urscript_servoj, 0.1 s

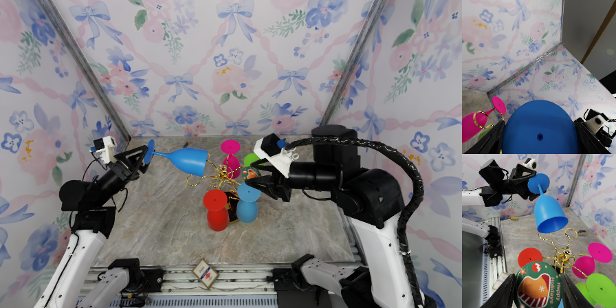R joints 27 68 112 -75 -38 -24, 161 -110 477, 32 86 -40, 94 -33 4, 48. L joints 1 48 42 33 46 -78, 266 189 444, 63 -71 31, -57 -15 81, 74. Camera -107 -59 879, 64 1 -77, -1 -100 -1
servoj([0.4633, 1.1792, 1.9538, -1.3092, -0.6703, -0.4109]) # right
rq_move(123) # right
servoj([0.0216, 0.8335, 0.7383, 0.5714, 0.7969, -1.3647]) # left
rq_move(50) # left

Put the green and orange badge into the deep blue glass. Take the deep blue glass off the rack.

servoj([0.5855, 1.1618, 2.0221, -1.3607, -0.5687, -0.3216]) # right
rq_move(156) # right
servoj([-0.3665, 0.6913, 0.4903, 0.6884, 0.3576, -1.6947]) # left
rq_move(87) # left
